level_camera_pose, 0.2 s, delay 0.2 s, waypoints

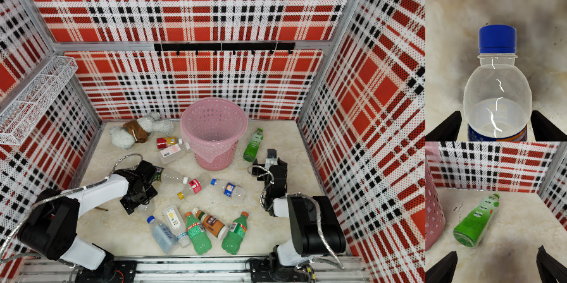R 235 764 518, 9 29 95, 99 -9 -7, 89. L -302 851 373, -16 98 15, 74 1 68, 78. Camera 878, 0 77 64, 100 0 0
R559691380509529595599491493089 L424713343484598515574501568078

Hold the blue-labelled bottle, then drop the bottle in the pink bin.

R559691380509529595599491493072 L424712343485598514573501568006
